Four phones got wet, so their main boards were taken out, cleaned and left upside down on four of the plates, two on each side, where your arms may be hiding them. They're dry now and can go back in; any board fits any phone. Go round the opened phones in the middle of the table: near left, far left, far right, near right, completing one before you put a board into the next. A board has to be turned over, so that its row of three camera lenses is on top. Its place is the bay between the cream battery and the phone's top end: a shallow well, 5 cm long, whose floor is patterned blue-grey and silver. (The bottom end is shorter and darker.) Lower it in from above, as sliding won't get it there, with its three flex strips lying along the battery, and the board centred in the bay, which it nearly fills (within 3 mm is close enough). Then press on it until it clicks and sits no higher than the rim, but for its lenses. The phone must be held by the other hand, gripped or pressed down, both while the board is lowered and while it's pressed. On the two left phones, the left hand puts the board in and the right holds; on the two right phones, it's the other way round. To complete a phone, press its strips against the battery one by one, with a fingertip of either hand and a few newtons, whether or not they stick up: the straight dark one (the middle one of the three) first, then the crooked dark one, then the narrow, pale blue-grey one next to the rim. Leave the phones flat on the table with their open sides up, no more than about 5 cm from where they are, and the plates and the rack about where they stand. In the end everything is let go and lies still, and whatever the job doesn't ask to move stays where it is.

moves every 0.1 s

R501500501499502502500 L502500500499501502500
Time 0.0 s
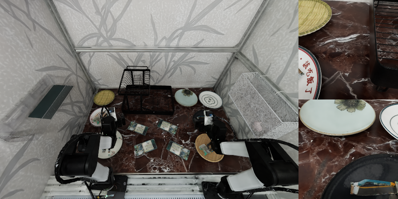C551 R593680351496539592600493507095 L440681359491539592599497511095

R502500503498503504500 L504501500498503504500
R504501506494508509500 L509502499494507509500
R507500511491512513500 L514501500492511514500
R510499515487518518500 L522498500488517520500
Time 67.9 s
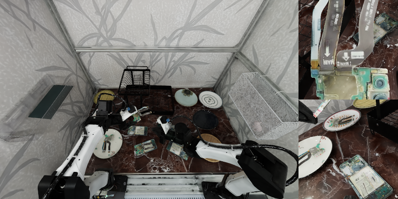C551 R504664325417530547554525580000 L477654336568561541540517410060

R481542527505506480500 L460556505487517532500
R481542527505505480500 L461555500485523528500
R482544527505505480500 L461554497483526525500
R484539524505504482500 L466548493483527519500
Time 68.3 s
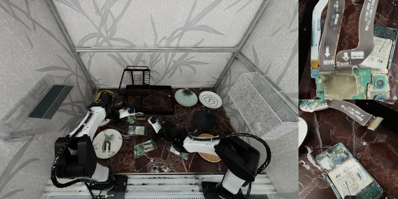C551 R497677332425543550560513579000 L466668342554581524521515403060

R487535521505503483500 L470541489483526515500
R491525515504502487500 L479528485486521510500
R494517511504501490500 L486519483487516506500
R497509507503501494500 L493510481489511502500
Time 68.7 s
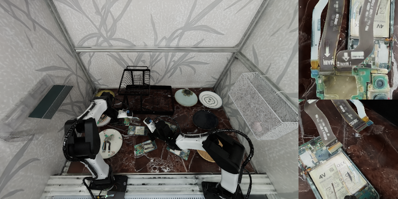C551 R494686337433551553563503577000 L458679345544590506498508400060

R498504504503501496500 L497506482490506500500
R498502503502500497500 L499504482491503499500
R498502502 L500503483491501498500
R498501502 L500503484491501498500
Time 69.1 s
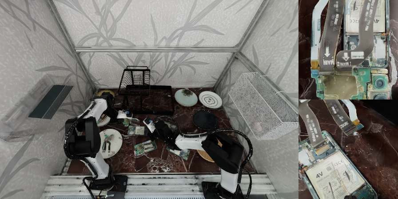C551 R494687337434552554564501577000 L457679344543590504494508401060

R497501503 L500503484491500498500
R498501502 L501503486492500498500
R499502501 L502502489494500498500
R500502499 L502501493496500498500
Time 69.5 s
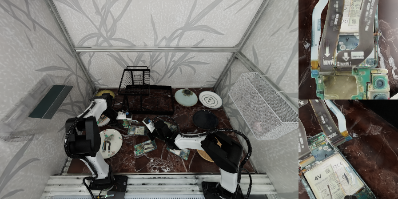C551 R493687337434552555563499577000 L457680341543590499493502400060

L502500496
L502500498
L502499500
L502499501
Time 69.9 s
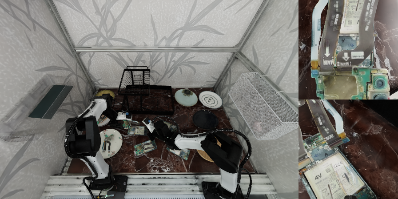C551 R493687337434552555563499577000 L457680340544590497493500400060

hold
hold
hold
hold
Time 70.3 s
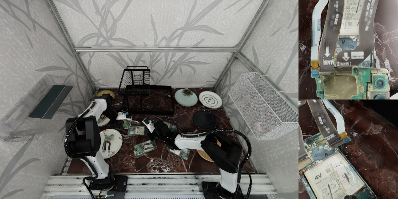C551 R493687337434552555563499577000 L457680340545589497493500400060

hold
R501509500 L504506500
R501518500 L509512499
R501523500 L513518497
R502522500 L516522496499499501500
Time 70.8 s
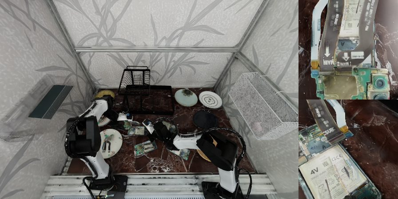C551 R493693337435554554563499577000 L459683339545589497493500400060

R502517500 L518522497
R501513500502500503500 L516520500
R501508500502500503500 L511516501
R502506500 L508515502
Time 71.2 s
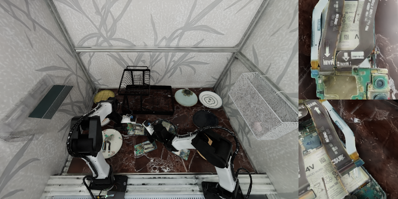C551 R493696338434552555563499577000 L463688339545589496493500400060

R504506498 L506514501
R505506497 L506515500
R505506497 L505512499
R506507497498500499500 L504512500
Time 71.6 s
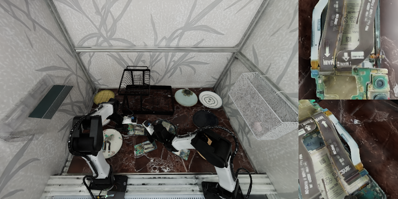C551 R493696338434551555563499577000 L464691339545589497494500400060

R506509496 L503512499
R507510496497500497500 L503513499
R507511496497501497500 L503514498
R507511496497501496500 L503510499
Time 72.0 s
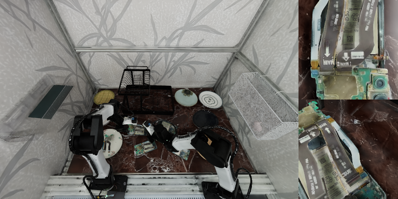C551 R493696338433550555563499577000 L464694339545589497494500400060

R507511496497501497500 L503507498
R507511496497500497500 L503505498
R507511496497500497500 L503505498
R506511496496500496500 L503504497
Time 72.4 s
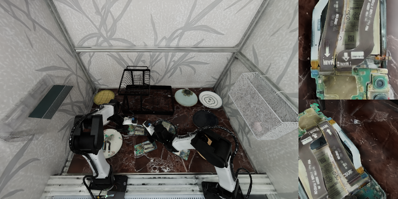C551 R493696338433550555563499577000 L464694339545589498494501400060

R506511496496500496500 L503504497
R506511496496501496500 L502503498
R506511496497501496500 L501502500
R506511496497500496500
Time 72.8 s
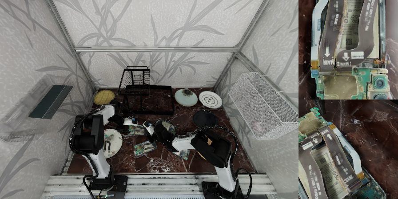C551 R493696338433550555563499577000 L465695339545589498494500400060

R506511496497500497500
R506510496497500497500
R505509496497500497500
R504509496497500497500
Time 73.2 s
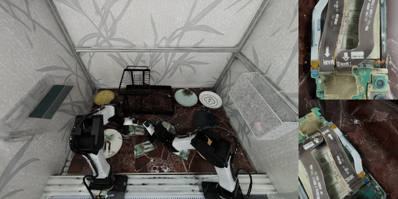C551 R493696338433550555563499577000 L465695339545589498495500400060

R504509496497500497500
R504509496497500497500
R504509496497500497500
R504508496497500497500
R503508497498500497500
R503508497498500498500
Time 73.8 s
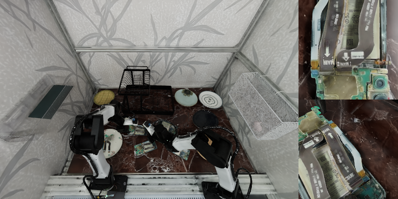C551 R493696337434551555563499577000 L465695339545589498495500400060

R503508498
R503508498
R503508497
R503508497
R503508497
R503508498
R502508498
R502508498
R502508498 L500503499
R503508498 L500506499
R502508498 L501505499
R502508498 L500506501
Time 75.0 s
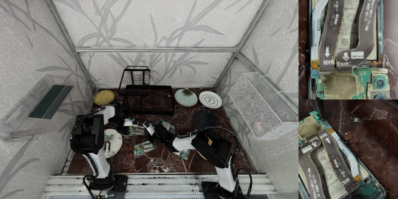C551 R493696337434551555563499577000 L465697338544590496494499400060

R502508498 L501506503
R502508498 L500504503
R502508498 L500502503
R502508498
